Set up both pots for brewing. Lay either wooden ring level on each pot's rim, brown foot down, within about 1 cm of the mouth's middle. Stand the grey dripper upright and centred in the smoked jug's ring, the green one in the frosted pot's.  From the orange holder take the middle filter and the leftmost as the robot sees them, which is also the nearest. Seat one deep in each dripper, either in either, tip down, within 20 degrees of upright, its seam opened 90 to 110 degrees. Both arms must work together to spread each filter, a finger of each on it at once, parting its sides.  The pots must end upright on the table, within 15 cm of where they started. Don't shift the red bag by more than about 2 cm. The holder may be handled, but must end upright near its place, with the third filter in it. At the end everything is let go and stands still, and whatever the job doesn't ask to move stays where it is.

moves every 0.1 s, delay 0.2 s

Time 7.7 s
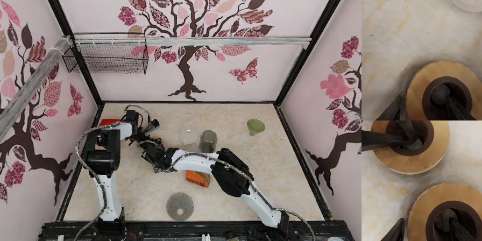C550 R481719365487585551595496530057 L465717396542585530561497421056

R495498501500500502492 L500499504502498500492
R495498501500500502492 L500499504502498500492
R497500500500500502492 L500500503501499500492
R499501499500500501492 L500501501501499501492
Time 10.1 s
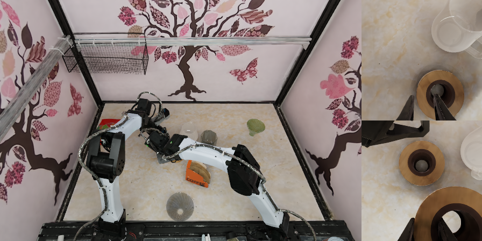C550 R489700367491587548596494527030 L479701399539586532566497425023

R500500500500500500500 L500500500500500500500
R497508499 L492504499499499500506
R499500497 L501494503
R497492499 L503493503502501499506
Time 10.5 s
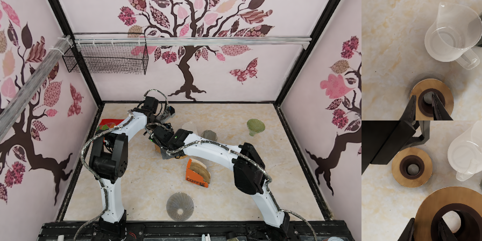C550 R493697369493587548597494525030 L484698400539586533567498426018

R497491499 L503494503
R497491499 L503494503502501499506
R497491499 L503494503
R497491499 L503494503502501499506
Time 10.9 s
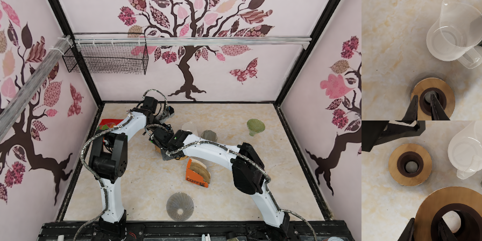C550 R493698368494588548597494525030 L484698400539586533567498426014

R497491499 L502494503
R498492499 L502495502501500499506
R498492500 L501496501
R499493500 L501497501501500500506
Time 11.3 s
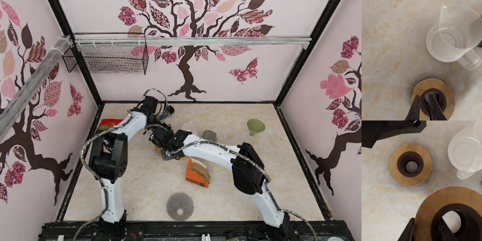C550 R493698368494588548597494525030 L484698400539586533567498426009

R499494501
R500495501 L501499500500500500506
R500497501
R501497500 L500499500500500500506
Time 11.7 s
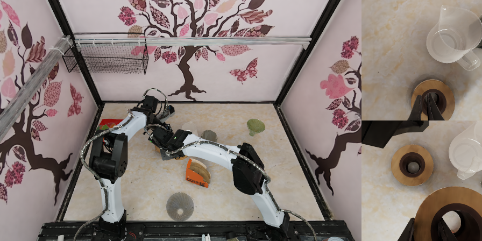C550 R492697368493588548597494525030 L484697400539586534567498426005

R500497500
R500497500 L500500499500500500506
R500497500
R500497501 L500500499500500500506
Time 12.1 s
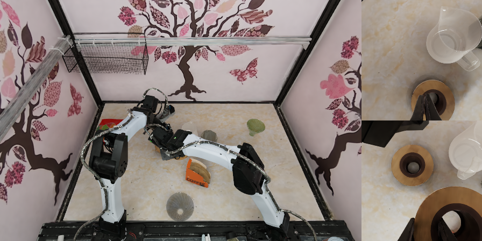C550 R492697368493588548597494525030 L485697401539585534567499426001

R501498501
R504485504501502501500 L494503496500501500514
R507472507502503501500 L487506492501502500514
R513460510502505502500 L479511487501503499531
R521456513503507502500 L473513483502504499523
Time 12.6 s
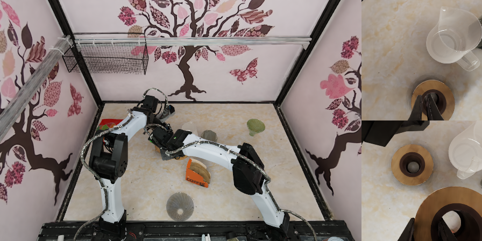C550 R492696368493588548597494525030 L485697400540585534567498425009

R523466510502506501500 L475506489503503499512
R535480513502508500500 L480504493505503499523
R543492514502509500500 L485505494505504499522
R546499513502509500500 L486509492504504499512
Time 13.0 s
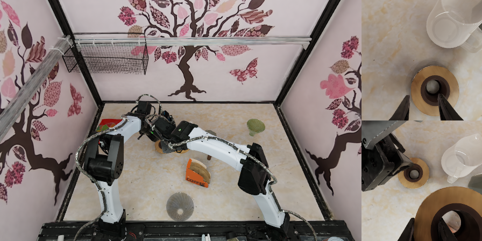C550 R495682369491586551597497523030 L477702396540586532565497424041

R545505513502509501500 L490511496503503499500
R537508513503508502500 L495510500503502499500
R532511512503506502500 L499509502503502499500
R525511511503505502500 L500511501
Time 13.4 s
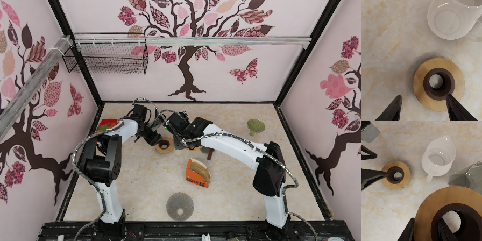C550 R509680371495586551599497515030 L474705394542585532563499423058

R516509510503504502500 L499512498
R512508509503503502500 L500514498
R512509508503502501500 L500516498
R514510507 L500517498
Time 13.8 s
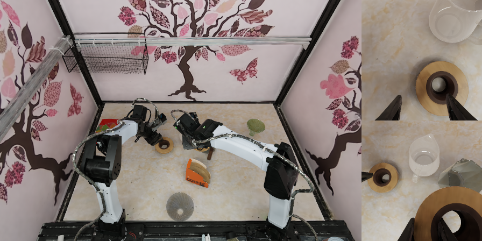C550 R517682372496585553599498510030 L475705396542583535563501422058

R514509508 L500520497497500500500
R512509508 L500521497496500500500
R511509507502502500500 L501521496496500500500
R512510506 L501520496496501500500
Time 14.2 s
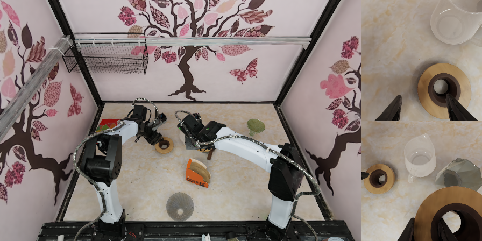C550 R520683373496584554600499509030 L475705397543583537563502422058

R511509505 L502518496
R509508506 L501516496
R506506506 L501514496
R505506506 L501513496
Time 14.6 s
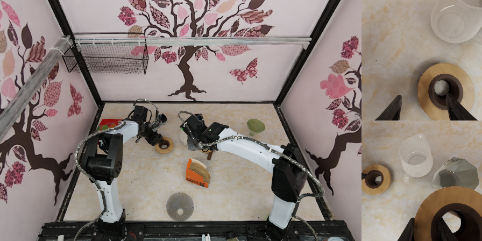C550 R522684373496584554600499508030 L475707397543583536563501422058

R505507505 L501513496
R505507505 L501513496
R504506504 L500512496
R502503503 L500509496
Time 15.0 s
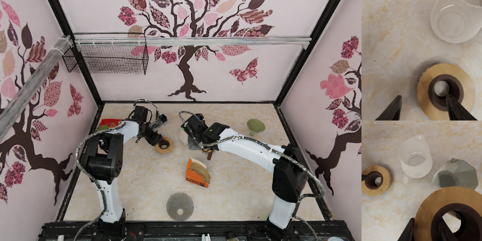C550 R523685373496584555600499508030 L475708397543583535562501422058

R500502502 L500505497
L500502498
R501502500
R501502500
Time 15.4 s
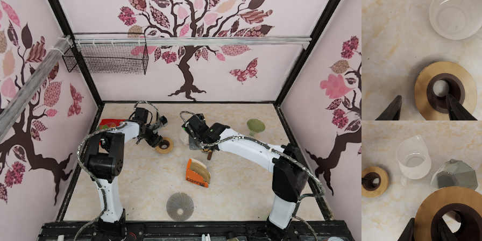C550 R523685374496583555600499507030 L475711396543584533562499422058

R501502499
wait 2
L500506501500499501500
L501513501499498502500
L503518503
